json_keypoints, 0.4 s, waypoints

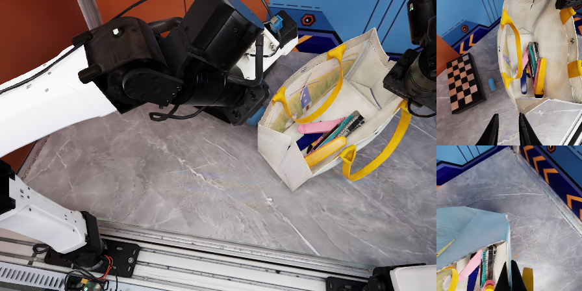R 331 -298 281, 54 -31 -79, -56 -83 -6, 4. L 234 -7 337, 61 -49 -62, -72 -67 -17, 24. Camera -120 3 687, 55 9 -83, 16 -99 0
{"right": {"points": [266.9, -261.2, 374.9, 338.0, -288.1, 281.3, 324.8, -307.9, 279.9]}, "left": {"points": [161.1, 52.0, 411.1, 218.2, -22.2, 332.9, 250.0, 7.5, 340.4]}}

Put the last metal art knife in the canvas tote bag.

{"right": {"points": [299.8, -282.7, 361.7, 360.8, -305.4, 260.4, 349.6, -321.9, 259.3]}, "left": {"points": [163.0, 50.4, 409.5, 220.2, -24.0, 331.4, 252.4, 6.3, 339.0]}}
